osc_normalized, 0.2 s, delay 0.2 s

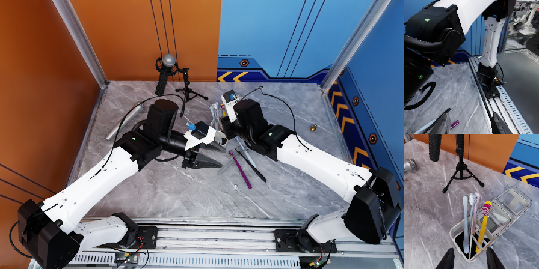R 368 -36 221, 75 34 -57, 46 -88 7, 33. L 166 5 318, -23 -95 -21, -97 23 0, 42. Camera -98 44 849, 53 1 -85, 2 -100 0

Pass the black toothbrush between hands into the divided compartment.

[-0.161, -0.178, -0.161, -0.160, 0.298, 0.048, 0.27, 0.008, 0.003, 0.000, 0.000, 0.000, 0.000, 0.08]
